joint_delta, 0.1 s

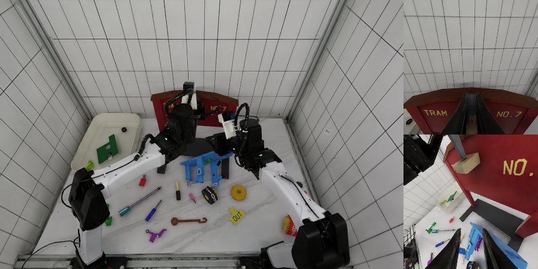R joints 17 79 64 -11 -28 9, 379 -105 268, 62 68 -39, 59 -73 -35, 35. L joints -47 112 103 14 -42 3, 474 -33 395, 99 -9 6, -9 -100 0, 14. Camera -120 -62 880, 64 0 -76, 0 -100 0

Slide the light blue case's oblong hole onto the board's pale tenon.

R500500500500500500499 L497502492508499501486
